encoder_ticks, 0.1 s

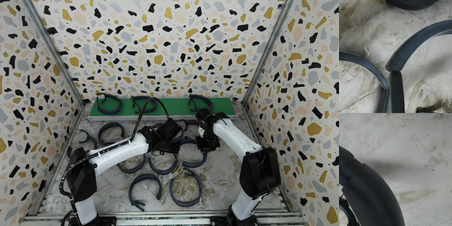R joints 21 98 81 -73 -2 12, 290 -199 125, 1 3 -100, 12 -99 -2, 20. L joints -52 105 90 -45 -5 -35, 293 -51 158, 38 -35 -86, -32 -92 23, 9. Camera -144 -25 876, 68 0 -74, -1 -100 0
2282,3163,2971,1218,2029,2190,20,1452,3248,3077,1535,1996,1650,9

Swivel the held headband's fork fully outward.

2285,3162,2970,1222,2025,2185,0,1534,3277,3090,1528,2228,1604,0
